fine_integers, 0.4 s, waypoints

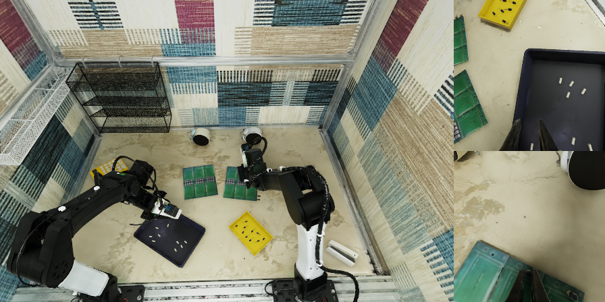R 478 -152 25, 70 19 -69, 26 -96 0, 8. L 234 126 100, -9 -60 -80, -90 39 -20, 19. Camera -127 -61 884, 63 -1 -77, -3 -100 -1
47815,-15158,2517,-27681,-3700,-11916,827,23371,12565,9971,13724,-22580,6862,1891

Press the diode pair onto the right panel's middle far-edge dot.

48291,-15048,4576,-27335,-3602,-12527,1630,23052,13388,9515,13859,-23462,6288,1826
